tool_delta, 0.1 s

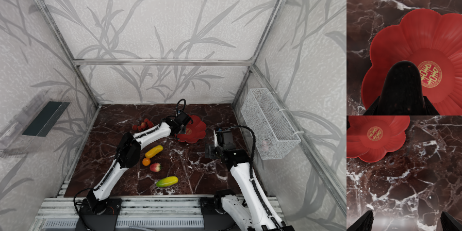R 227 710 365, 1 83 56, 100 0 0, 85. L 42 800 570, 12 80 59, 99 -6 -11, 47. Camera 888, 0 76 65, 100 -1 0

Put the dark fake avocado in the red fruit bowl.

R500500500500500500499 L485546530485503510495
